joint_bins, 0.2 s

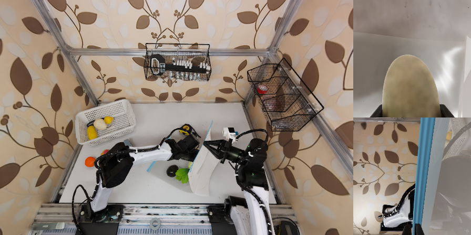R joints -9 38 33 -1 -73 84, 208 -176 314, 44 90 -3, -1 -3 -100, 4. L joints -59 122 89 -26 0 -40, 269 -151 69, 26 -47 -84, -40 -85 35, 48. Camera -114 -57 882, 63 1 -78, 0 -100 -1

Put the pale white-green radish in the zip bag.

128 128 128 128 128 128 2 128 132 125 135 128 128 118
